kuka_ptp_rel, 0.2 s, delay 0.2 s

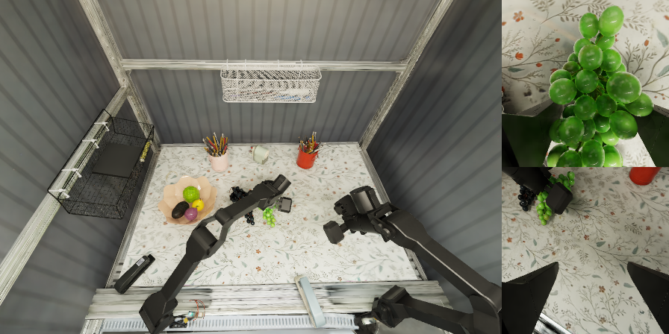R joints -29 67 57 -49 -1 -2, 259 -230 169, 45 27 -85, 50 -86 0, 86. L joints 7 142 121 -46 -13 -29, 418 -17 21, 42 -11 -90, -26 -97 0, 69. Camera -68 75 882, 63 -1 -78, -2 -100 0

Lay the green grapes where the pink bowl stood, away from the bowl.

L: PTP_REL {A1 0.09, A2 0.06, A3 -0.24, A4 0.10, A5 0.06, A6 -0.02}
L: GRIP(86.0)
